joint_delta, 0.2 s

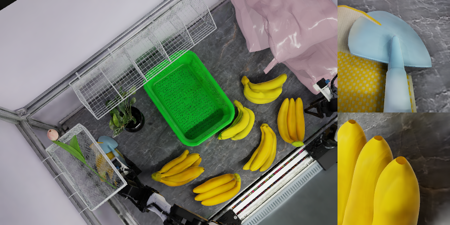R joints -52 71 30 -66 -45 -49, 159 -317 72, 45 57 -69, -2 -76 -65, 67. L joints 24 117 56 26 22 11, 480 449 37, 84 -4 -54, -1 -100 6, 47. Camera 336 292 1587, 12 -9 -99, -62 -78 0

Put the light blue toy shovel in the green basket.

R650385572500550697501 L492518523471487486499
